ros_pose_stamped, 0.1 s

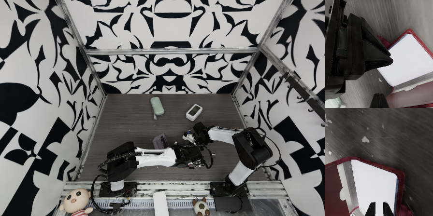R 194 -101 26, -25 52 -82, 37 -73 -58, 9. L 175 -67 88, 49 -22 -84, -80 27 -53, 0. Camera -122 64 896, 62 0 -78, 0 -100 0
right_pose: {position: {x: 0.1937, y: -0.1011, z: 0.0257}, orientation: {x: -0.928, y: -0.218, z: 0.063, w: 0.297}}
right_gripper: {position: 0.0086}
left_pose: {position: {x: 0.1749, y: -0.0672, z: 0.0880}, orientation: {x: -0.554, y: 0.784, z: -0.239, w: 0.143}}
left_gripper: {position: 0.0000}

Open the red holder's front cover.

right_pose: {position: {x: 0.1888, y: -0.1025, z: 0.0208}, orientation: {x: -0.929, y: -0.216, z: 0.073, w: 0.292}}
right_gripper: {position: 0.0074}
left_pose: {position: {x: 0.1504, y: -0.0237, z: 0.0642}, orientation: {x: -0.579, y: 0.778, z: -0.196, w: 0.147}}
